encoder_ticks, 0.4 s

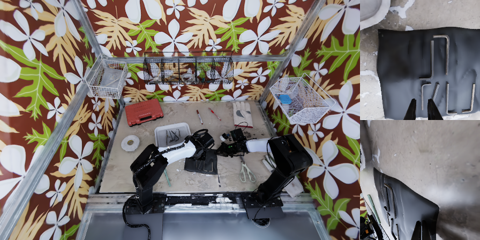R joints 14 99 39 -6 -40 32, 276 -120 17, 13 69 -71, -10 -71 -70, 0. L joints -54 103 70 -42 -7 -42, 238 13 66, 23 -12 -97, -21 -98 7, 15. Camera -118 114 892, 61 -1 -79, -5 -100 -2
2209,3178,2489,1984,1590,2413,0,1434,3224,2841,1567,1971,1565,15

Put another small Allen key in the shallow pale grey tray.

2213,3209,2488,1968,1630,2405,0,1400,3223,2833,1557,1948,1511,16
